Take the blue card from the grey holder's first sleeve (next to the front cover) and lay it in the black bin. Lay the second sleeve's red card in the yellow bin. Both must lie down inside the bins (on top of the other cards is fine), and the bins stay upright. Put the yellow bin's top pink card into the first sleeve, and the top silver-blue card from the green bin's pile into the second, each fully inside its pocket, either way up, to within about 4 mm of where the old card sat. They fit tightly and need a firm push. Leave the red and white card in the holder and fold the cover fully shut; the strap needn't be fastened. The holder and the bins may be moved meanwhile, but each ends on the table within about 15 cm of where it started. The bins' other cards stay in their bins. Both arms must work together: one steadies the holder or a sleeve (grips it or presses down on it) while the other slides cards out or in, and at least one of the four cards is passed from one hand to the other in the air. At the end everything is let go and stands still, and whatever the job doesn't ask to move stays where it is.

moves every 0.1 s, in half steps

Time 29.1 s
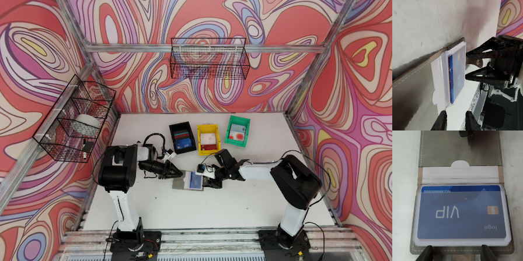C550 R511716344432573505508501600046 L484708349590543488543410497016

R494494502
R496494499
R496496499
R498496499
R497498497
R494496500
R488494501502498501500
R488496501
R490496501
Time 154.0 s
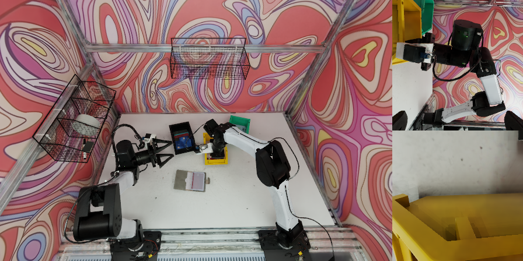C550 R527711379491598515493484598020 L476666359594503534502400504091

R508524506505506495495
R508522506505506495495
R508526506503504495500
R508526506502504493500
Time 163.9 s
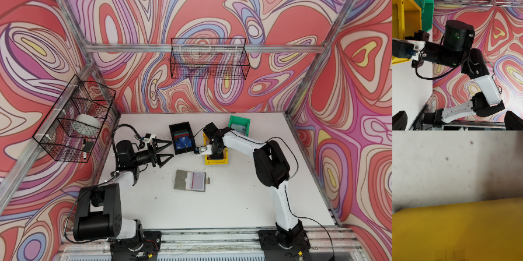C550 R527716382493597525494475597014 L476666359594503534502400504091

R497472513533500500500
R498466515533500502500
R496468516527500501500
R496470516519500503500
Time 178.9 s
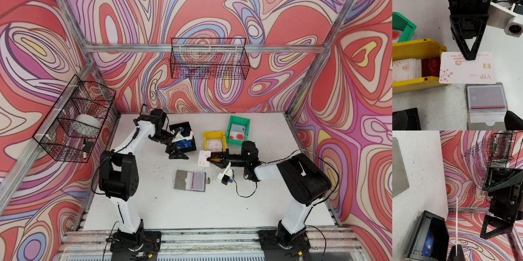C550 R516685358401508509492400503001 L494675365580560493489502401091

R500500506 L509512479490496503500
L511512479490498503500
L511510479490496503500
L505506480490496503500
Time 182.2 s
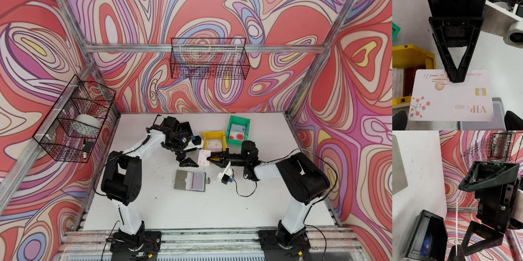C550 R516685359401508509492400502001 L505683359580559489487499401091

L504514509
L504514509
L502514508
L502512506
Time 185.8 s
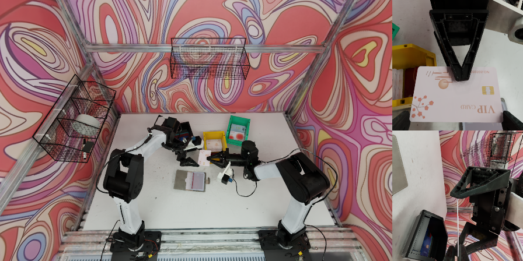C550 R516684359401508509492400502012 L506685360581558487485499401085

R500500500500500500513
L496504507500494506500
L496506507500494508500
L496506507500494508500
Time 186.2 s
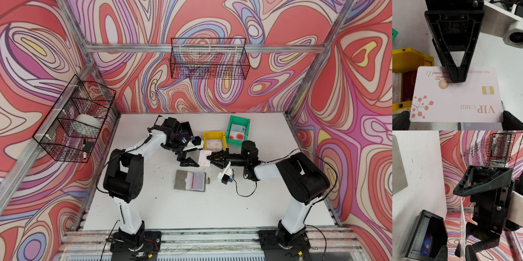C550 R516684359401508509492400502019 L506684359581556486485498401085

L496506507500494508500
L496506507502494506500
R528500497496500499500 L496504507502496506500
R556498494492502500500 L497504505
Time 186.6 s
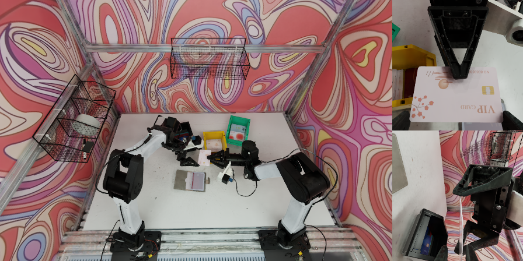C550 R517685360401508511492400502019 L506684360580558488487498401085

R558504485477504498500 L499504502
R545508466462502496500
R519510456451500494508 L480494501
R509518456443502494508 L459486502
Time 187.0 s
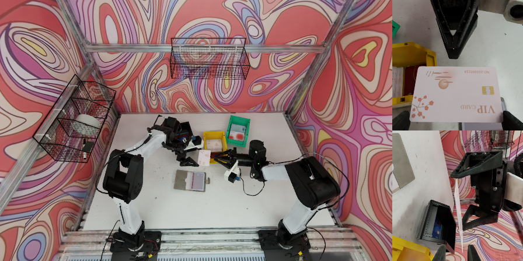C550 R524684359402511515492402516024 L505685360580559488487497401085

R505526457436504494507 L439490497501502502500
R504530462434508492500 L426494494503502505500
R505532464434510492505 L425510482503506510500
R503530462434510492500 L429524473503508512500
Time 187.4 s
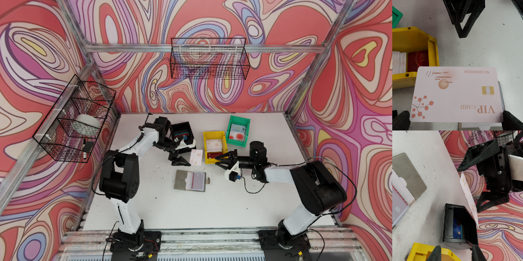C550 R526686356403517516491410542031 L495685360578562490488498401085

R501532463434510492506 L429536467502508516500
R501532463433510490500 L426548461498508517500
R501532463433510490505 L425552459499508519500
R500532461433510490500 L425552459499508519500
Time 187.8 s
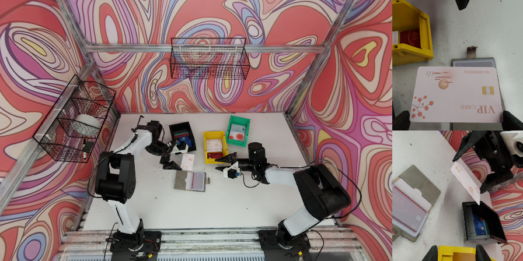C550 R526690353404524515492426566037 L485690357572568490487499401085

R497532464436512492500 L434556459498508517500
R495530464436512492500 L442560459498508515500
R493530465436512492505 L464568464497508511500
R491530467438514491505 L481572468498506509500
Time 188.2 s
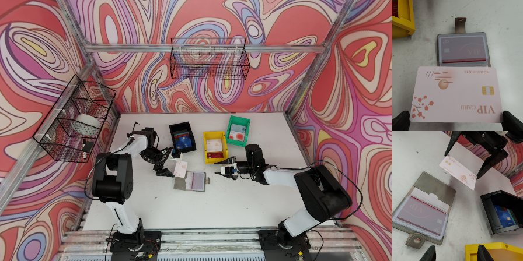C550 R525694350406532513494448585041 L477699352567573488485498401085

R486530469438514491500 L500574475499504504500
R480530472442516492500 L508572481
R484522479455512495500 L508552490
R481526484459512494500 L507534494
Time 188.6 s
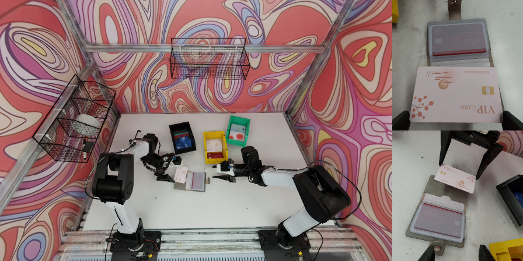C550 R523697347408538511499470595043 L477706351566575490484501401085

R478532487459512494500 L502524493
R474532486461512494500 L501522487492500500500
R481520490472508497500 L500522484490500501500
R482512494479508497500 L499522480487500499500
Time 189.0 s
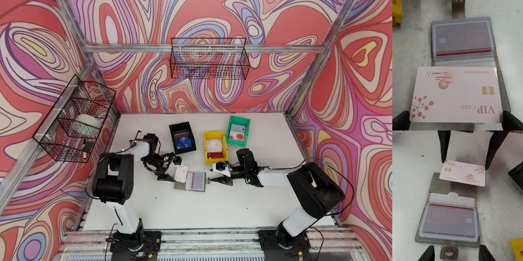C550 R520702345410542510504486599043 L478707351566575491484502401085

R483510496483508498500 L500518484487502499500
R480510495483506498500 L501514487492502500500
R480510493483506498500 L501506489
R481508497485506500500 L500498494
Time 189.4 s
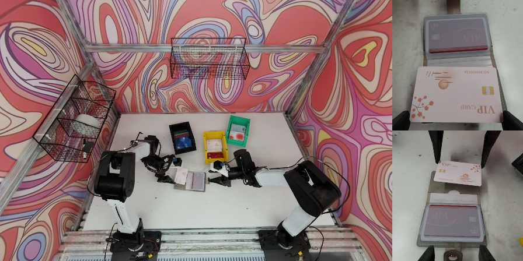C550 R518704345411545510509495600043 L478709350565575488484498401085

R478508495485504500500 L501498496
R483506496490502501500
R487500497
R491496496
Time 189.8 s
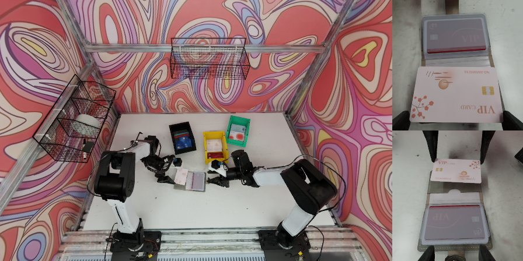C550 R517706345412547509511501599043 L478709350565575487484497401085

R491494496
R490494494
R490494494
R493494496
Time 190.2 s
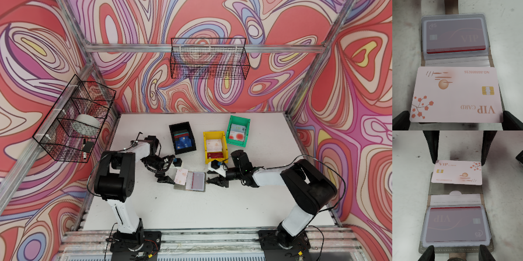C550 R516705345412546509511501599043 L478709349565575487484498401085

R496496499
R498496501
hold
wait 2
R472506497
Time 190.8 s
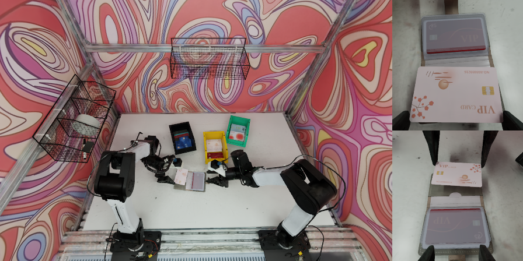C550 R515705345411546509510501599043 L478709349565575487484498401085

R448514497500496500500
R454530499
R479540507
R503546510
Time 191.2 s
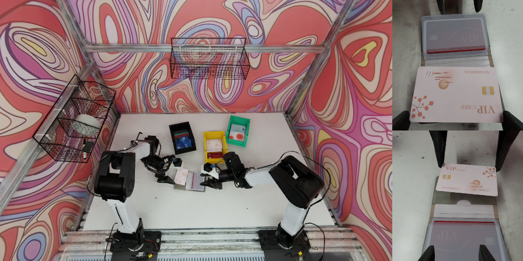C550 R508709343411546504506502600043 L478709349565575487483498401085

R506546509
R514548505 L508508498499498498500
R519548501 L515514496
R520540499 L517516495
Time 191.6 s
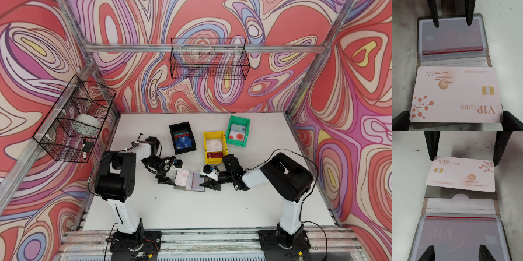C550 R507715344410544506506499600043 L479711348565575486482497402085

R520532499 L519514501501496496500
R521532494495504495500 L516514506501494496500
R523534494492506492500 L514512507500492494500
R525534493492506492500 L516512506500492494500
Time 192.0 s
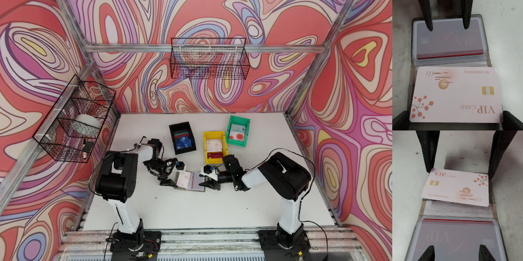C550 R507714345409542506506497600043 L481713347566574487483498402085

R525534493491506490500 L514514507500494494500
R525534493491506490500 L512514507501494496500
R523534492489506490500 L511514510501494496500
R523532492489504490500 L508512508499494496500
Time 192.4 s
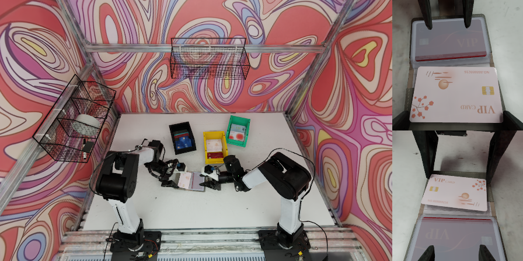C550 R508714345409541507506497600043 L482715347567574489484499401085

R518532491491504490500 L506508507
R516532492491504488500 L504506507
R516532492491504488500 L503506503
R514530490491502490500 L503506503495496497500
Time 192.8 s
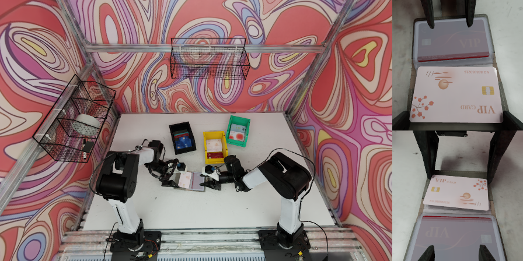C550 R508714345409541507507497600043 L482715348567573489484500401085

R514530490491502490500 L503506503495496497500
R514530490491502490500 L502506501
R514530490491502490500 L501504502
R514530490491502490500
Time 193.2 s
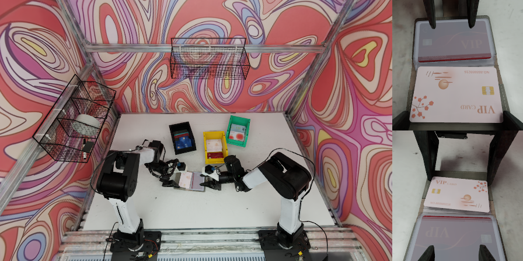C550 R508714345409541507507497600043 L483716348568573489486498401085

R514530490491502490500
R514530490491502490500
R514530490491502490500 L504502501
R514530490491502490500 L509502502
R514530490491502490500 L509502502
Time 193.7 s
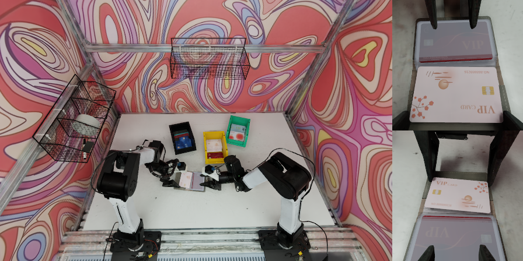C550 R508714345409541507507497600043 L483716348568572489486498401085

R514530490491502490500 L506500500
R514530490491502490500
R514530490491502490500
R514530490491502490500
R514530490491502490500
R514530490491502490500
R514530490491502490500
R514530490491502490500
R514530490491502490500 L506500500
R514530490491502490500 L510500499
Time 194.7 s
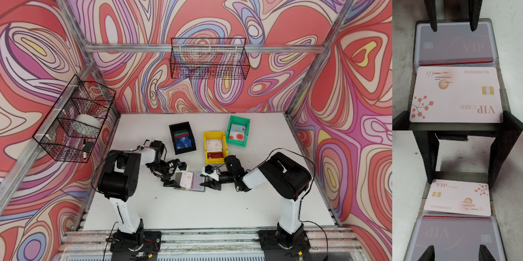C550 R508714345409541507507497600043 L484716348568572489486498401085

R514530490491502490500 L515500500
R514530490491502490500 L516500500
R514530490491502490500 L516500500
R514530490491502490500 L520500497
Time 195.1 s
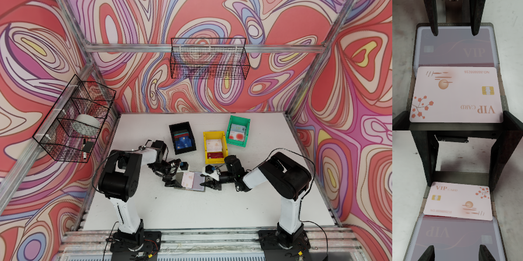C550 R509714345409540507507497600043 L486716348568572489487497401085

R512530489491502490500 L515500496
R510530489491502490500 L511500495
R510530489491502490500 L509500494
R510530489491502490500 L507500494
R510530489491502490500 L507500494
R510530489491502490500 L509500494
R510528489491502490500 L507500494
R510530489491502490500 L507500494
R510530489491502490500 L501498496501504504500
R510530489491502490500 L498496499502506508500
R510530489491502490500 L496496499502508508500
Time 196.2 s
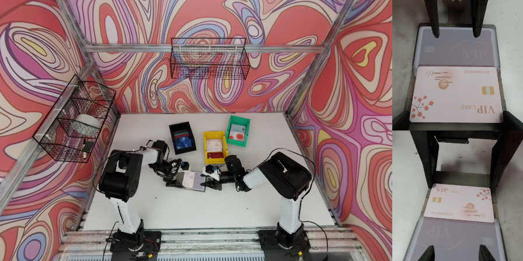C550 R509715345409540507507498600043 L487716348568573489487498401085

R510530489491502490500 L491494504503508510500
R510530489491502490500 L487494507503510512500
R510528489491502490500 L487494507503510510500
R510530489491502490500 L487496507504506507500
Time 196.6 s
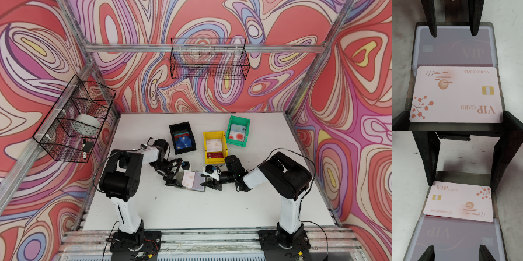C550 R509715345409540507507498600043 L486715348565574487484497401085

R510530489491502490500 L489498507504504507500
R510530489491502490500 L489498507503504505500
R510528489491502490500 L490498509505504505500
R510530489491502490500 L490498511505504505500
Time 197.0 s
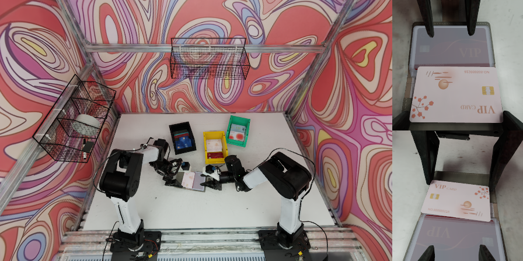C550 R509715345409540507507498600043 L486715348565575486483497402085

R510530489491502490500 L491500513505502505500
R510530489491502490500 L492500510
R510530489491502490500 L495502505
R510530489491502490500 L498502501
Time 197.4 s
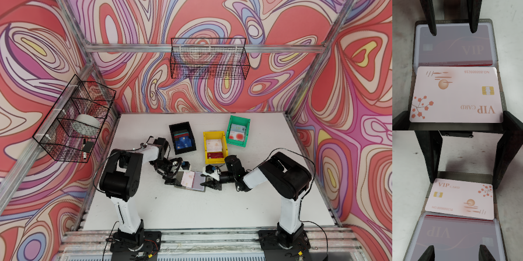C550 R509715345409540507507498600043 L486715349563576487481499402085

R510530489491502490500
R510530489491502490500
R510530489491502490500
R510530489491502490500 L500504500
R510530489491502490500 L500506500
R510530489491502490500 L500506500
